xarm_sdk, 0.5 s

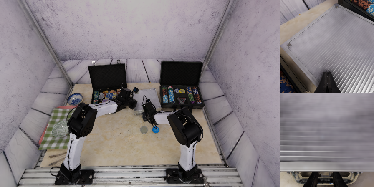R 398 -124 24, 60 9 -80, 15 -99 1, 22. L 487 -27 78, 59 -48 -65, -64 -77 -1, 0. Camera -133 -58 884, 65 0 -76, -1 -100 0
right.set_servo_cartesian([398.0, -123.6, 24.4, 179.4, -37.2, 9.1])
right.set_gripper_position(213)
left.set_servo_cartesian([486.8, -26.5, 77.7, -178.9, -49.6, -40.8])
left.set_gripper_position(0)

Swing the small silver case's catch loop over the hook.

right.set_servo_cartesian([392.3, -125.3, 31.6, 180.0, -18.1, 8.9])
right.set_gripper_position(192)
left.set_servo_cartesian([475.4, -21.3, 50.5, -179.8, -44.9, -40.2])
